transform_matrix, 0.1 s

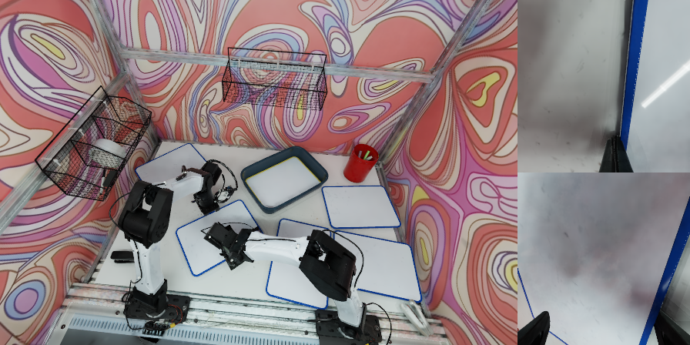R 207 110 34, 37 28 -89, -69 -56 -46, 90. L 354 214 14, 6 3 -100, -79 -61 -7, 0. Camera -116 -9 881, 63 3 -78, 8 -100 3
right matrix: 0.621 -0.692 0.369 0.207 -0.784 -0.556 0.276 0.110 0.015 -0.461 -0.887 0.034; gripper: 0.090
left matrix: 0.608 -0.792 0.059 0.354 -0.794 -0.607 0.033 0.214 0.010 -0.066 -0.998 0.014; gripper: 0.000

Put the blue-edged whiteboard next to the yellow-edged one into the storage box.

right matrix: 0.601 -0.650 0.465 0.218 -0.799 -0.492 0.345 0.117 0.005 -0.579 -0.815 0.062
left matrix: 0.602 -0.798 -0.002 0.344 -0.798 -0.602 0.008 0.210 -0.008 -0.003 -1.000 0.004
